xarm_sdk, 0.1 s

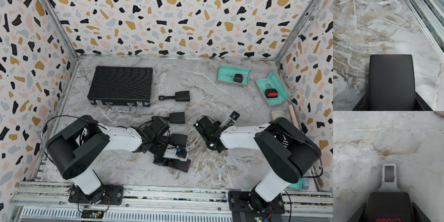R 298 -226 16, 61 -50 -61, -63 -78 1, 51. L 137 -3 18, -24 -70 -67, -95 31 2, 48. Camera -94 32 823, 51 2 -86, 5 -100 0
right.set_servo_cartesian([297.6, -226.3, 15.5, 179.5, -52.5, -38.8])
right.set_gripper_position(473)
left.set_servo_cartesian([137.0, -2.7, 17.9, 178.1, -47.8, -106.6])
left.set_gripper_position(448)

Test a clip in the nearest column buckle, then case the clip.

right.set_servo_cartesian([297.6, -226.3, 15.5, 179.5, -52.5, -38.7])
right.set_gripper_position(95)
left.set_gripper_position(49)
